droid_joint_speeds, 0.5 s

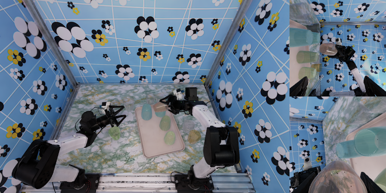R joints 2 92 64 -21 -50 39, 391 -164 186, 40 78 -49, -8 -50 -86, 71. L joints -19 80 26 55 42 -90, 311 81 220, 49 -87 0, 0 0 100, 91. Camera -112 -50 876, 63 1 -77, 0 -100 -1

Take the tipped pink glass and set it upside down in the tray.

[0.27, -0.15, -0.48, 0.91, 0.07, 0.68, 0.68, 0.00, 0.00, 0.00, 0.00, 0.00, 0.00, 0.00]
